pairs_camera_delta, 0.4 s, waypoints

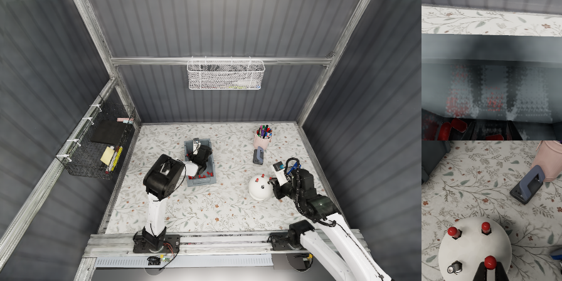R 284 186 790, -31 -12 94, 89 -37 25, 9. L -81 71 1044, -16 -32 93, 98 -15 12, 31. Camera 887, -1 -64 -77

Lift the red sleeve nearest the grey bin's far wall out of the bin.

R: position x=-1 y=+0 z=+1 rotation rx=+0.0 ry=-0.2 rz=-0.2 grip=-4 | L: position x=+4 y=+13 z=+9 rotation rx=-0.3 ry=-0.5 rz=+0.3 grip=+1
